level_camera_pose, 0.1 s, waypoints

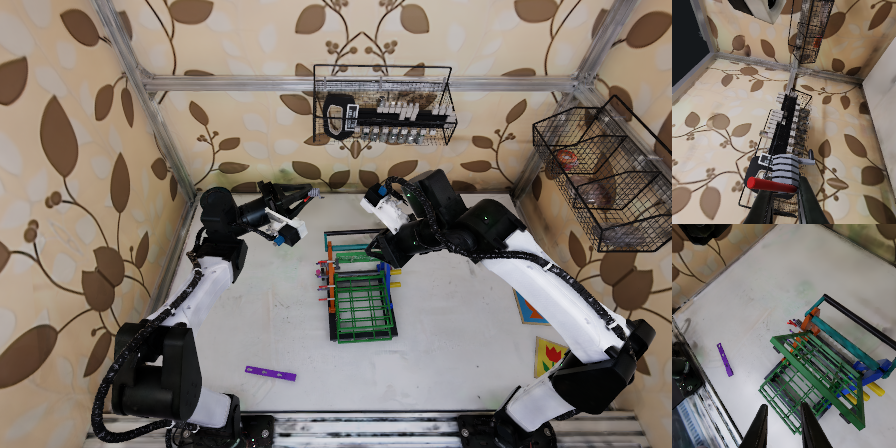R 74 573 409, -60 73 33, 65 19 74, 22. L -63 524 514, 90 -10 43, 16 98 -11, 16. Camera 898, 0 77 63, 100 0 0
R519643352440573533565519574022 L484631379590490543516598489016

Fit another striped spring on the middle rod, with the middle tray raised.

R515654349453577543548481586021 L481653382589501545511597477000
